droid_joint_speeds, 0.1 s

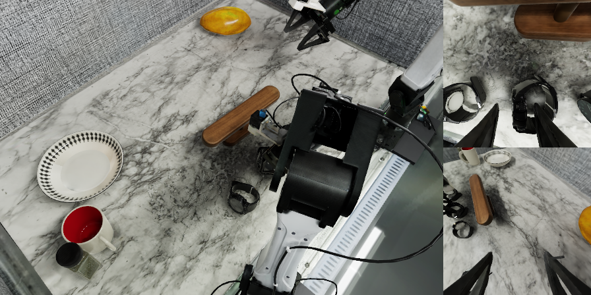R joints -14 86 61 -47 -48 -66, 329 -258 153, 38 66 -65, 86 -50 0, 78. L joints -70 104 64 -53 -25 -72, 170 46 37, 38 20 -90, 5 -98 -19, 51. Camera -6 421 693, 37 -42 -83, -75 -66 0

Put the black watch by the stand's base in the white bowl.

[0.00, -0.03, 0.00, 0.00, 0.02, -0.03, 0.17, 0.01, 0.02, 0.03, -0.03, 0.01, -0.01, 0.46]
